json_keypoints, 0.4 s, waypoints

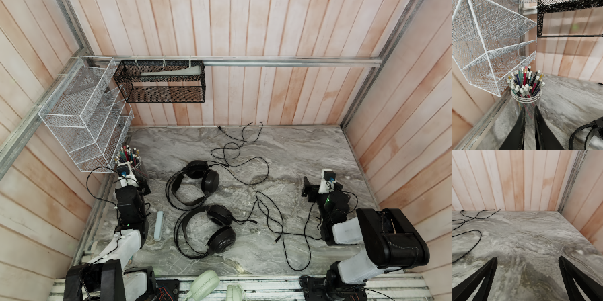R 364 -318 98, 97 -7 -21, -6 -100 3, 94. L 350 388 174, 93 35 -15, 35 -94 0, 14. Camera -108 55 889, 62 -1 -79, -1 -100 0
{"right": {"points": [247.3, -309.9, 123.5, 367.8, -261.6, 95.8, 360.6, -374.9, 99.7]}, "left": {"points": [238.9, 346.4, 191.9, 356.0, 372.1, 173.7, 344.2, 403.6, 173.9]}}

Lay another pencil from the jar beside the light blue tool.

{"right": {"points": [247.4, -309.9, 123.6, 367.9, -261.5, 96.0, 360.7, -374.9, 99.9]}, "left": {"points": [310.2, 284.0, 182.0, 410.7, 350.8, 171.4, 388.2, 376.3, 173.6]}}
